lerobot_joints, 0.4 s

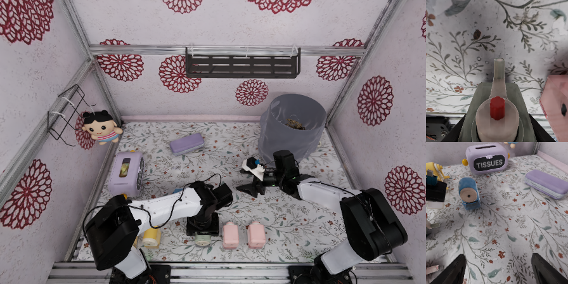R joints 21 92 45 7 -48 -29, 311 -51 127, 22 87 -44, 97 -25 -2, 75. L joints -56 91 60 -63 5 -56, 128 96 68, -10 1 -99, 0 -100 -1, 57. Camera -131 59 879, 65 0 -76, 0 -100 0
{"right_j1.pos": 20.8, "right_j2.pos": 91.5, "right_j3.pos": 44.8, "right_j4.pos": 6.6, "right_j5.pos": -47.5, "right_j6.pos": -29.5, "right_grip.pos": 83, "left_j1.pos": -55.5, "left_j2.pos": 90.7, "left_j3.pos": 59.7, "left_j4.pos": -63.4, "left_j5.pos": 5.2, "left_j6.pos": -55.6, "left_grip.pos": 63}

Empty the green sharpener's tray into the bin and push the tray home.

{"right_j1.pos": 20.8, "right_j2.pos": 91.5, "right_j3.pos": 44.8, "right_j4.pos": 6.8, "right_j5.pos": -47.5, "right_j6.pos": -29.5, "right_grip.pos": 84, "left_j1.pos": -55.5, "left_j2.pos": 91.0, "left_j3.pos": 60.4, "left_j4.pos": -63.8, "left_j5.pos": 5.3, "left_j6.pos": -55.6, "left_grip.pos": 51}
